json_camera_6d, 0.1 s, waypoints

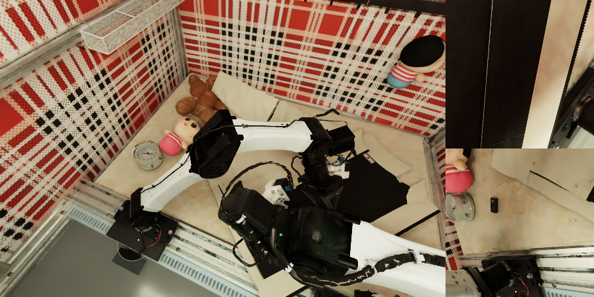R 28 141 508, -33 -1 94, 55 81 20, 0. L 294 160 628, 34 90 28, 43 12 -89, 45. Camera 700, 0 -60 -80
{"right": {"position": [0.028, 0.141, 0.508], "rotation": [0.765, -0.587, 0.265, 0.551, 0.810, 0.201], "gripper": 0.000}, "left": {"position": [0.294, 0.160, 0.628], "rotation": [0.837, -0.425, 0.346, 0.431, 0.121, -0.894], "gripper": 0.045}}

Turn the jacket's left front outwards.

{"right": {"position": [0.031, 0.141, 0.508], "rotation": [0.762, -0.589, 0.267, 0.553, 0.808, 0.205], "gripper": 0.000}, "left": {"position": [0.262, 0.132, 0.641], "rotation": [0.858, -0.412, 0.305, 0.439, 0.282, -0.853], "gripper": 0.046}}
